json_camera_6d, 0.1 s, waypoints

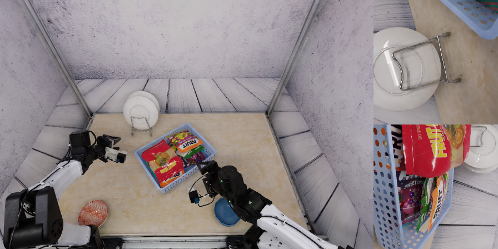R 64 193 771, -54 -23 81, -27 -86 -42, 82. L -324 89 893, 43 -20 88, -24 91 33, 46. Camera 893, -1 -66 -75
{"right": {"position": [0.064, 0.193, 0.771], "rotation": [-0.797, 0.452, -0.402, -0.275, -0.863, -0.425], "gripper": 0.082}, "left": {"position": [-0.324, 0.089, 0.893], "rotation": [0.868, 0.358, -0.344, -0.244, 0.911, 0.333], "gripper": 0.046}}

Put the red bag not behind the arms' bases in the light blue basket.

{"right": {"position": [0.075, 0.198, 0.764], "rotation": [-0.739, 0.516, -0.434, -0.317, -0.834, -0.451], "gripper": 0.082}, "left": {"position": [-0.323, 0.090, 0.892], "rotation": [0.860, 0.369, -0.352, -0.254, 0.908, 0.332], "gripper": 0.046}}
